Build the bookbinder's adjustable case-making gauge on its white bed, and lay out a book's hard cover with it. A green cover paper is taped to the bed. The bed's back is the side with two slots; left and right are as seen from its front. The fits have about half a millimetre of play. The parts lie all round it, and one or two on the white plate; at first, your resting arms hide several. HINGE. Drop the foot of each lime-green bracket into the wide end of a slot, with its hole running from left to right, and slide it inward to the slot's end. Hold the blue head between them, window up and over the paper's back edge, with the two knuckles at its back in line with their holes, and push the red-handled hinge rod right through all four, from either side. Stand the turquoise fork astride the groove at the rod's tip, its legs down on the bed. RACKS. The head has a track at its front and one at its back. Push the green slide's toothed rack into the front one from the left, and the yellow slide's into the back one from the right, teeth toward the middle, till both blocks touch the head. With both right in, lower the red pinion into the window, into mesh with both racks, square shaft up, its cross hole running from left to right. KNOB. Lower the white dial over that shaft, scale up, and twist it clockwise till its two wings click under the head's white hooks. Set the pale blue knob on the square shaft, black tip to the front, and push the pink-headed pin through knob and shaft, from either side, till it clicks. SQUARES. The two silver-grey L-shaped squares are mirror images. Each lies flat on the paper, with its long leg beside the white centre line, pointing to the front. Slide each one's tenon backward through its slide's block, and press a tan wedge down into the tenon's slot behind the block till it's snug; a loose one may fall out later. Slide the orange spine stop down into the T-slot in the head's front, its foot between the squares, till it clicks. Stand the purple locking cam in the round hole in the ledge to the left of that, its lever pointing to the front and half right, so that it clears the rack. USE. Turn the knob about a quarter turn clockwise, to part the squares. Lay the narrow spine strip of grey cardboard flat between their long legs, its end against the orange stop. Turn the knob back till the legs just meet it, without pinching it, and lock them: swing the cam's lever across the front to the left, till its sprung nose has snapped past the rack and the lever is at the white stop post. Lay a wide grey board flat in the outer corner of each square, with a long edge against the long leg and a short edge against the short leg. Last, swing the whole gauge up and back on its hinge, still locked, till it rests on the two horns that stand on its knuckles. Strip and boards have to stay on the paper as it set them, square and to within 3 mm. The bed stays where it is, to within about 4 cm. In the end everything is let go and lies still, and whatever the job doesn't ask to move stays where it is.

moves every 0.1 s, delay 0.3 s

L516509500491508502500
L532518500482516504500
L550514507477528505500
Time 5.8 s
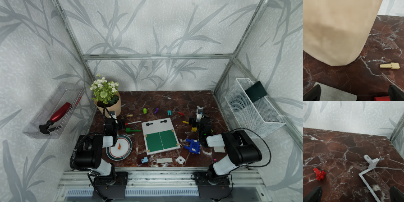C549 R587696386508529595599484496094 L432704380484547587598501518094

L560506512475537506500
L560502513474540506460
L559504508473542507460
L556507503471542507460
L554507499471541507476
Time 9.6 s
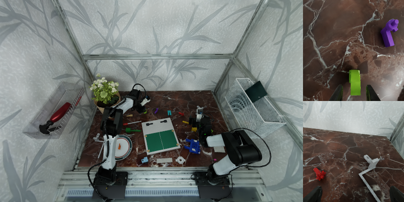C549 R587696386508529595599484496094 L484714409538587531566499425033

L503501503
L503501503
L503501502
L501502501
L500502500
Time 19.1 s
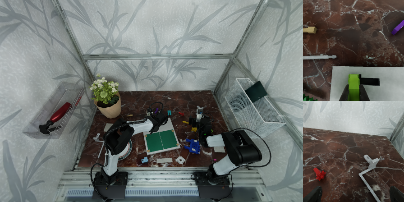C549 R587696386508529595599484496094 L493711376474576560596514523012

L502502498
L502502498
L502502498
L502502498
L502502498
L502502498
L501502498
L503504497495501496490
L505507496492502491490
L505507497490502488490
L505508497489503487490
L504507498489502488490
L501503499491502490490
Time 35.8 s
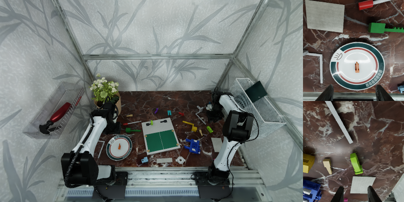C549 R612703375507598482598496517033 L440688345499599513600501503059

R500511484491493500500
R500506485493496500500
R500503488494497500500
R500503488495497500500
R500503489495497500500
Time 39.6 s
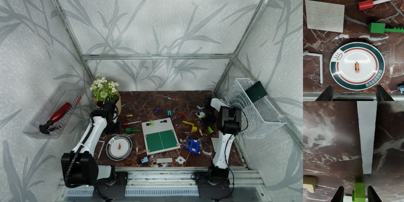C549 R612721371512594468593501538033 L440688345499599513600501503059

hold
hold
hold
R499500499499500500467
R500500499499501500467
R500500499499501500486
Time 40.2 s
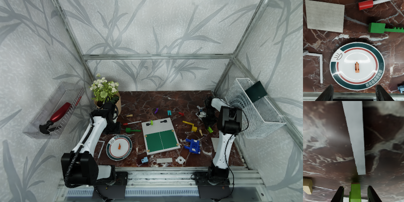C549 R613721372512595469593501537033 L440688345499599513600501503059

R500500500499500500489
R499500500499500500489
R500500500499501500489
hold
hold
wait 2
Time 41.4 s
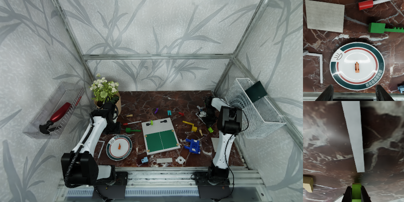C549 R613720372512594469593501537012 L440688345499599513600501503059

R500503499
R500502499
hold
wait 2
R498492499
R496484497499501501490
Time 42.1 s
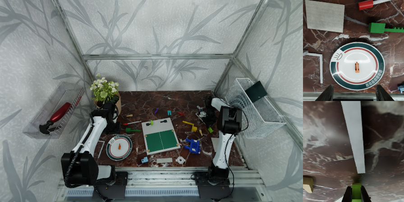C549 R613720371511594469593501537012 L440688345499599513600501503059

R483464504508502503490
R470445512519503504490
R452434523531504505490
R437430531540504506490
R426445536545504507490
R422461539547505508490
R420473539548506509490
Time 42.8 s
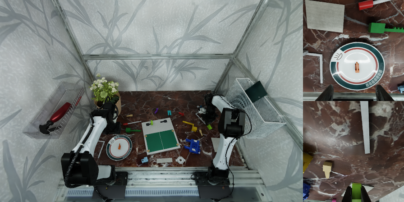C549 R605707374510598483594497535012 L440688345499599513600501503059

R419474542551507510490
R419471543553507511490
R419466543555507512490
R420464542554507512490
R420462539553507513490
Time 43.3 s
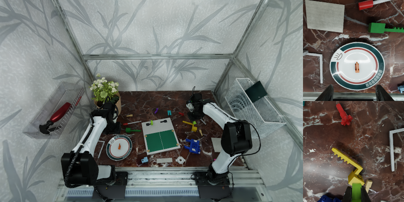C549 R571698379503594533594486531012 L440688345499599513600501503059

R419465536550506515490
R418470534546505516490
R435496526535504513490
R452517518526503511490
R478520510516503507490
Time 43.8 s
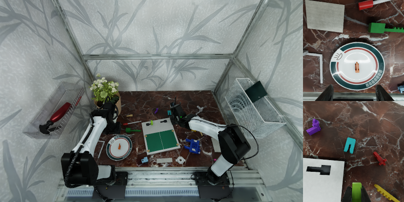C549 R539697385494568573594480526012 L440688345499599513600501503059

R491515506510502505490
R495495507509502506490
R497493505507502505490
R497493504506502504490
R498493504506502504490
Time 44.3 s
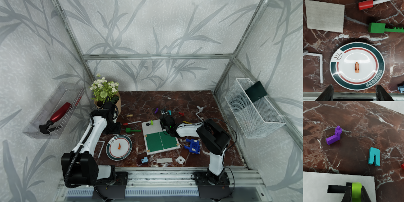C549 R529710386493559580594478525012 L440688345499599513600501503059

R498493504506501504490
R498493503505501503490
R498493503505501503490
R497494503504501502490
R497494503503501502490
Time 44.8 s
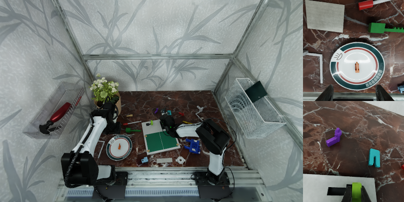C549 R529709386493557581595479524012 L440688345499599513600501503059

R496494502502500502490
R497495501
R497495501
R498496501
R498497500
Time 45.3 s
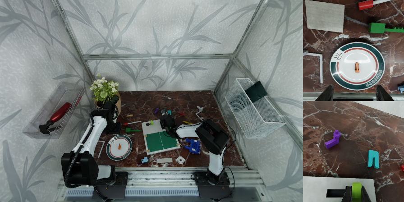C549 R529709387493555583595479522012 L440688345499599513600501503059

R498497500
R499497501
R499497501
R499497501
R499497501
R499497501
R499497501
R499497501
R499498501
R498498502
R497498503
R496499505
R495501505
R496504505
R497507504
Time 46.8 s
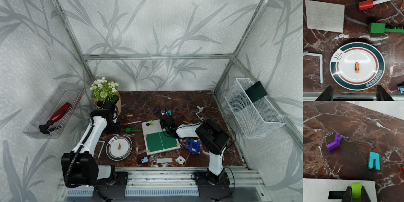C549 R527708388492554584596480522012 L440688345499599513600501503059

R497511503
R497514503497500498490
R499516502497500498490
R501515501497500498490
R501513501498500499490
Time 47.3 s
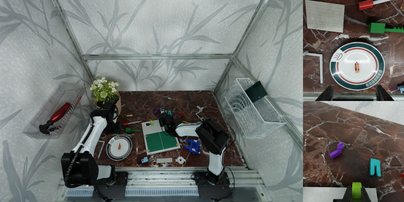C549 R525705390491552585596482521012 L440688345499599513600501503059

R500511502
R499511502500499501490
R499510502501499503490
R500510501502499504490
R503514499502499503490
R505517496501499502490
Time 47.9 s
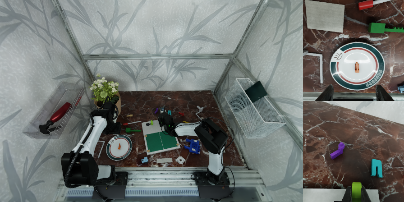C549 R524705390490551585596483522012 L440688345499599513600501503059

R506518496501499502490
R506519496
R508521495
R507520497
R507518498
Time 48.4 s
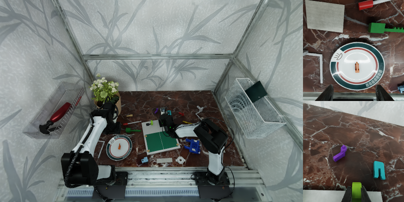C549 R524705390487548587597486522012 L440688345499599513600501503059

R506515499
R506515499
R507515498497500498490
R507516498497500498490
R506515498497500498490
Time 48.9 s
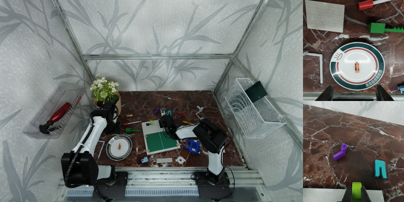C549 R524706389486546588597488522012 L440688345499599513600501503059

R503510498
R501506498
R502506498
R502506498
R501506498
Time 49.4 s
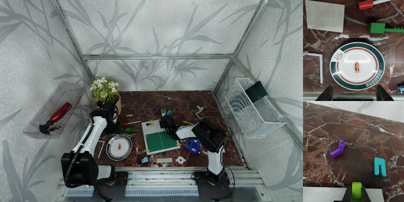C549 R526709389486547587597488522012 L440688345499599513600501503059

R501505498
R501505498
R501505498
R502505498
R502505498
R502505498
R501503499
R501500499
R502499499
R503498498498501498490
R506499494495501494490
R509500489492502490490
R508496488492502490490
R508493488493502490490
R506493492496502494490
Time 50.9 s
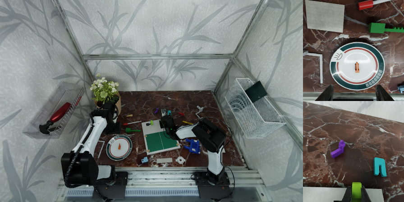C549 R526709389487549586597487522012 L440688345499599513600501503059

R501493495499501497490
R499492498
R499493499
R500495499
R500496498502502499490
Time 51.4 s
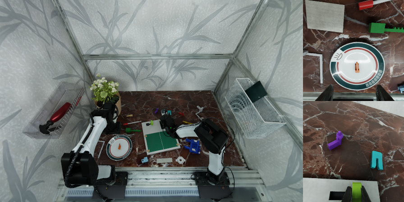C549 R527710387490555583596482523012 L440688345499599513600501503059

R500496498
R500496498
R500496498
R500496498
R500496499
R500496499
R500497500
R500497501
R500497501
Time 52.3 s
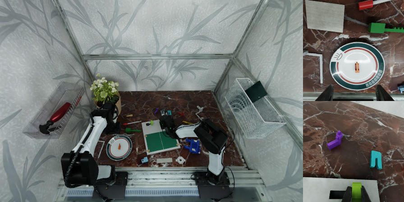C549 R527710387492554584596480522012 L440688345499599513600501503059

R500497501
R500497501
R500497501
R500497501
R500497501
R500497501
R498498502
R498499504500499500490
R497499506
R496499508
R493499510
R492499511
R492499511
R493498510
R493497510501499502490
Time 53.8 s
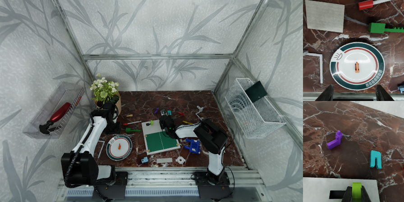C549 R527710387493554584596480522012 L440688345499599513600501503059

R493496510501499503490
R493495510503499504490
R492494510504498506490
R493495509505498507490
R494496508506498507490
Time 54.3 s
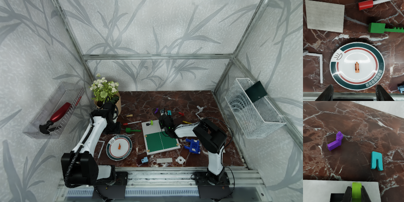C549 R527710388493555583595479521012 L440688345499599513600501503059

R495497507506498508490
R495497507506498507490
R496499505504498506490
R497501504503498505490
R496501504502498504490
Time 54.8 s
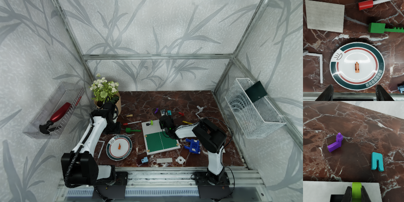C549 R527711388491551585596483521012 L440688345499599513600501503059

R496501504502498503490
R496501505501498503490
R496501505501498503490
R496501505501498502490
R496501505501498502490
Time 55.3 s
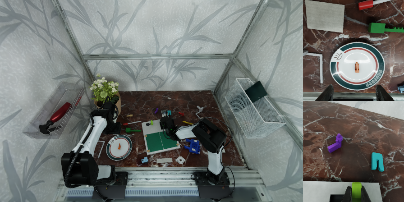C549 R527711388490550586597484521012 L440688345499599513600501503059

R496501505501498502490
R496499505501499502490
R497498505
R497498505
R497498505
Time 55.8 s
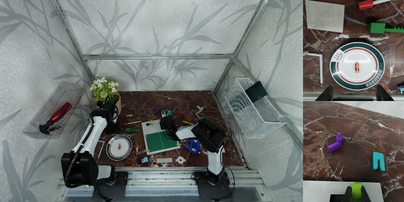C549 R527711388489550586596485521012 L440688345499599513600501503059

R497498505
R497498505
R496493506505499507490
R494488507509498511490
R496488506511498514490
R496488505511498514490
R497489504511499514490
R498490503510499514490
R501496501508499511490
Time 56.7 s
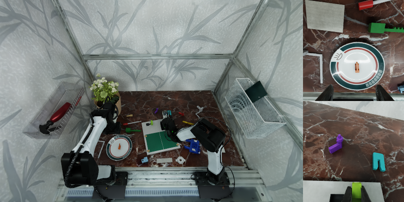C549 R528712387485545588597489522012 L440688345499599513600501503059

R503502499505499508490
R502502499503500505490
hold
hold
hold
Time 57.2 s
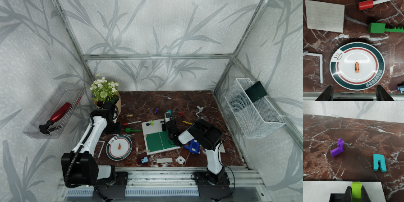C549 R529712386479534592597499522012 L440688345499599513600501503059

hold
R497501499499499501490
R495500498499498501490
R492499498499497501490
R490497497499496502490
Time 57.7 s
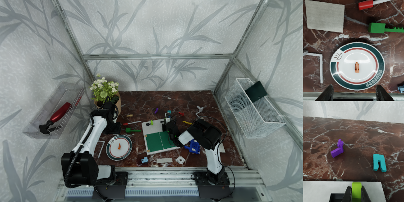C549 R529712386479534592598500522012 L440688345499599513600501503059

R489497496499496502490
R488496496499495502490
R487495496499495503490
R487494497499495503490
R486494496499495503490
R485493496499494503490
R484493496500495503490
R483494496500495503490
R481494495500495503490
R479494495500495504490
R478494495500495504490
R479495495500495503490
R481496496500497501490
R483496496
R483496496
R485497496500499500490
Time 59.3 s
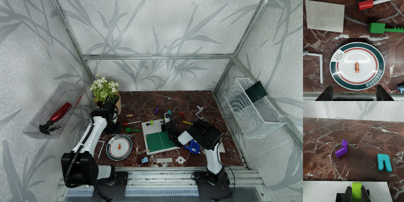C549 R526712386477534591597502524012 L440688345499599513600501503059

R485497496
R484498496500500499490
R485497497
R486497497
R490497498
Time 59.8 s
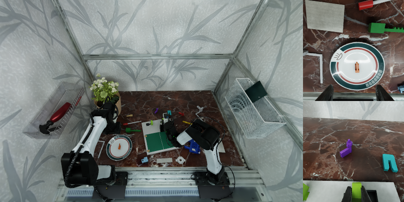C549 R523712385476534591597503525012 L440688345499599513600501503059

R491497498
R492497498
R492497498
R492497498
R492497498
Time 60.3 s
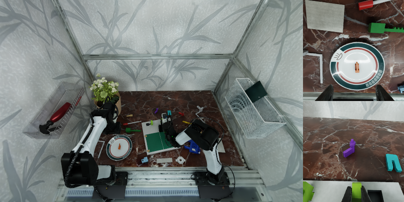C549 R522712385476534591597503524012 L440688345499599513600501503059

R493497498
R495497499
R495497499
R495498499
R496497499
R497497499
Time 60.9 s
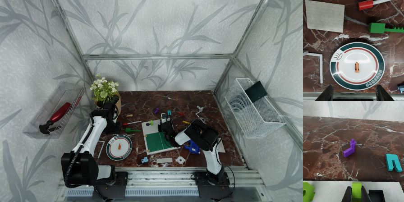C549 R521712385478535591597501523012 L440688345499599513600501503059

R497497499
R497497499
R497497499
R497498499
R497498499
R497498499
R497498500
R497498500
R497498500
R499499500
R501501500500501500490
R501500500500500500521
R500500500500500500521
R501500500500500500517
R509501505500504499500
R510501505500504498500
R510501505500504498500
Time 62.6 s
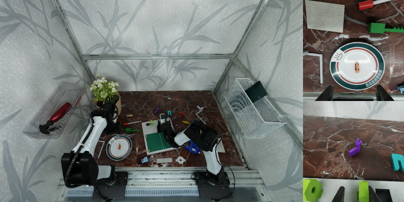C549 R518712383475534590596502526031 L440688345499599513600501503059

R509501505500503498500
R508501505500503498500
R507501503
R506501503
R506501503
R505501502
R503501501
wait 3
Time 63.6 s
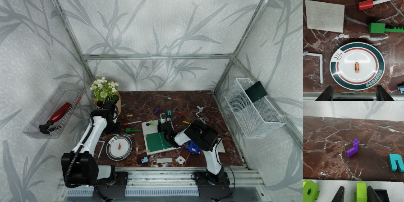C549 R520712384476535591597502524031 L440688345499599513600501503059

hold
hold
R501498497 L504504518508513496500
R502496494499500500500 L508507536516526493500
R503493489 L509512547523537490500
R505489485498500499500 L508514550527543489500
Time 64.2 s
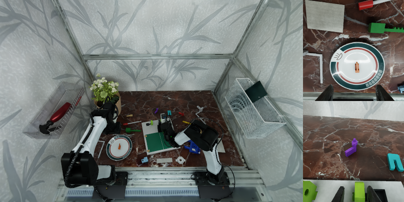C549 R520712384477535591597501524031 L440688345499599514600501501059

R504485477497497498500 L507515547528545488477
R501485469495493496500 L508512544529546488477
R514491451488481491500 L509511541530545487486
R528499438482471486500 L510511538530545487500
R546508426476461482500 L510513536530544487500
